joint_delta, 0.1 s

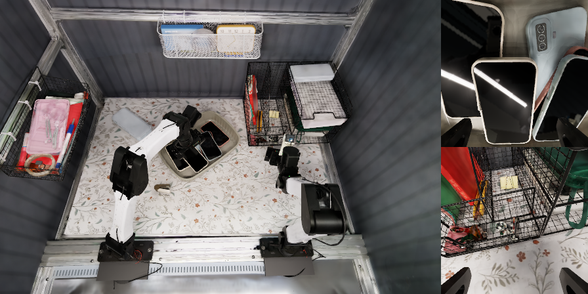R joints -1 88 27 31 5 7, 393 -326 78, 86 -11 -50, -16 -98 -7, 89. L joints -30 127 110 -64 1 -67, 404 72 74, 11 -11 -99, 61 -78 15, 89. Camera -117 -31 992, 50 -3 -87, -3 -100 2

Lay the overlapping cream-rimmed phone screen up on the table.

L498505500479502492500
